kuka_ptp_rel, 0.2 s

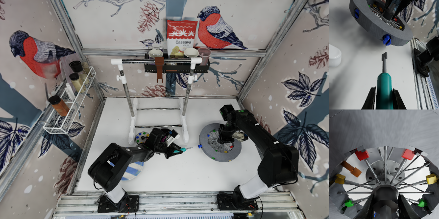R joints 9 95 79 -73 1 107, 299 -264 132, 2 0 -100, -99 15 -2, 32. L joints -35 97 39 23 50 -4, 244 -16 105, 1 -93 -38, -84 -21 50, 21. Camera -93 87 894, 63 -2 -77, -1 -100 1

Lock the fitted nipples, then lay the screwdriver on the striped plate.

R: PTP_REL {A1 -0.09, A2 0.37, A3 0.24, A4 -0.25, A5 -0.12, A6 -0.34}
R: GRIP(0.0)
L: PTP_REL {A1 0.53, A2 2.62, A3 1.74, A4 0.92, A5 3.66, A6 -6.39}
L: GRIP(0.0)
